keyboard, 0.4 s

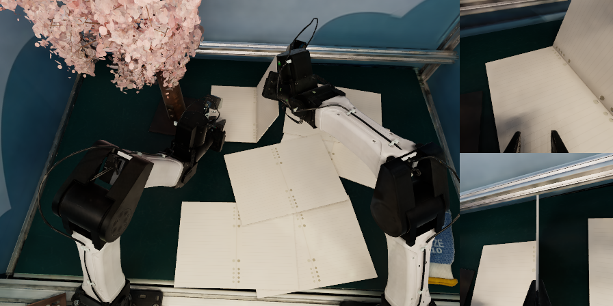R 130 646 553, -15 62 77, 95 30 -5, 2. L -29 726 478, 39 43 81, 90 0 -43, 27. Camera 781, 1 89 46, 100 -1 0

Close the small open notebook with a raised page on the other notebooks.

R> a1 x2 L> f1 x1
